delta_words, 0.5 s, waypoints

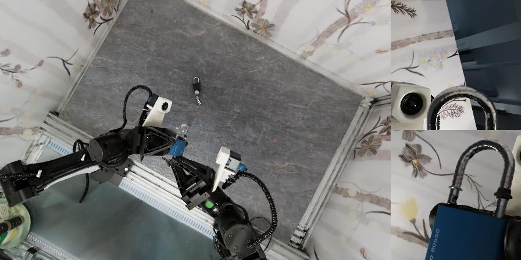R -37 484 -47, -68 -14 72, 17 92 34, 17. L -37 481 -4, 79 -61 -5, -61 -79 6, 37. Camera 920, 1 100 5, 100 -1 0

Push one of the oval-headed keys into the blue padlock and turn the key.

R right 8 down 7 away 2 tipnear 8 cw 6 tipright 25 close 17 L right 6 down 12 near 5 tipnear 2 cw 2 close 12
